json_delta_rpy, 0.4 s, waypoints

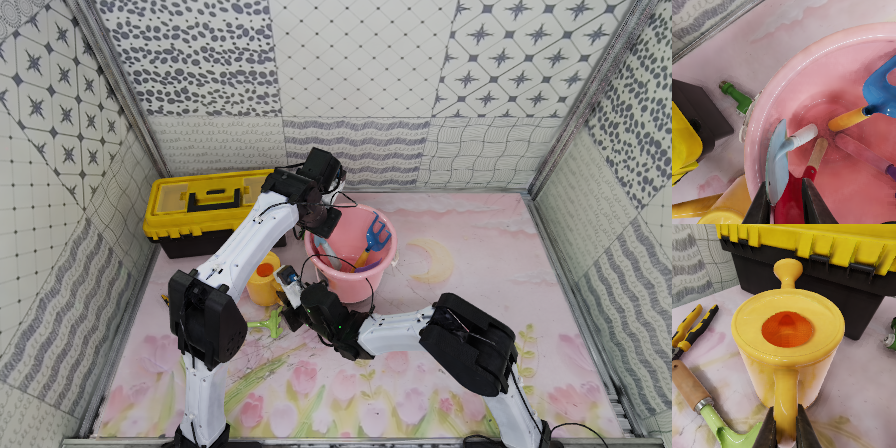R 332 179 88, 64 67 -37, 72 -69 1, 14. L 443 89 208, 43 -13 -89, -49 -86 -12, 25. Camera -108 56 889, 63 0 -78, 0 -100 0

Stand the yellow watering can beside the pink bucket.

{"right": {"position": {"x": -51.0, "y": -16.9, "z": 37.9}, "rotation": {"roll": -3.6, "pitch": 1.3, "yaw": -2.2}, "grip": 0.00}, "left": {"position": {"x": -110.0, "y": 143.7, "z": 58.3}, "rotation": {"roll": -0.1, "pitch": -1.2, "yaw": 18.7}, "grip": 0.28}}
